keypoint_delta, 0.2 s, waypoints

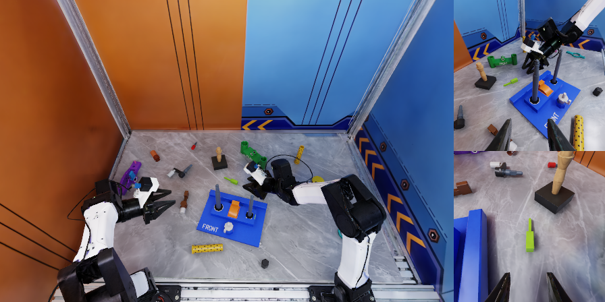R 81 819 536, -71 54 45, 52 -3 86, 36. L -192 667 382, 86 25 45, 46 0 -89, 40. Camera 872, -1 75 66, 100 1 0

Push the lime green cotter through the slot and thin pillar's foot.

R481521520501498504495498496 L500501499501498497497498505
